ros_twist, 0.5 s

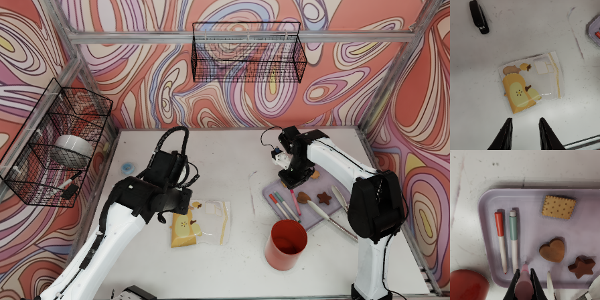R 377 -161 96, 2 1 -100, 51 -86 0, 12. L 258 197 233, 47 -13 -88, -27 -96 0, 30. Camera -109 71 890, 64 0 -77, -1 -100 -1

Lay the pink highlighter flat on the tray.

right_twist: {linear: {x: 0.019, y: 0.008, z: -0.069}, angular: {x: 0.01, y: 0.00, z: -0.01}}
right_gripper: {position: 0.009}
left_twist: {linear: {x: 0.000, y: 0.000, z: 0.000}, angular: {x: 0.00, y: 0.00, z: 0.00}}
left_gripper: {position: 0.029}
